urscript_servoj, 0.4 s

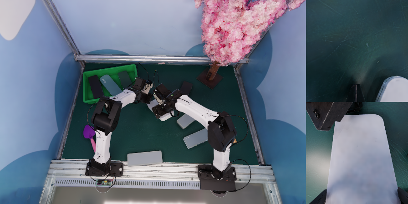R joints 45 113 93 -54 2 10, 324 -9 98, 20 16 -97, 53 -85 -2, 90. L joints -22 124 82 -19 18 -6, 442 71 15, 30 -45 -84, -41 -86 31, 0. Camera -88 38 989, 46 1 -89, 3 -100 0
servoj([0.7829, 1.9746, 1.6159, -0.9396, 0.0350, 0.1796]) # right
rq_move(6) # right
servoj([-0.3779, 2.1655, 1.4268, -0.3362, 0.3092, -0.0982]) # left
rq_move(255) # left

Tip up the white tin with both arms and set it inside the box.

servoj([0.8101, 1.7413, 1.2518, -0.5990, 0.1195, 0.2137]) # right
rq_move(120) # right
servoj([-0.3181, 2.0604, 1.5681, -0.5461, 0.3002, -0.0407]) # left
